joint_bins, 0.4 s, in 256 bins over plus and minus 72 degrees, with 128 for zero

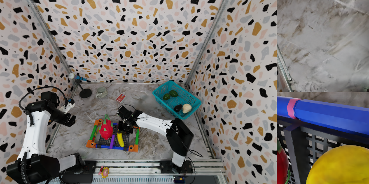R joints 54 102 74 -41 -20 61, 187 55 107, -8 48 -87, -6 -88 -47, 24. L joints 19 72 76 -80 0 36, 224 382 217, 24 6 -97, -29 -95 -13, 97. Camera -114 -55 889, 64 -1 -76, 0 -100 1

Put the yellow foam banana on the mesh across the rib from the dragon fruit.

128 128 128 128 128 128 48 128 128 128 128 128 128 237
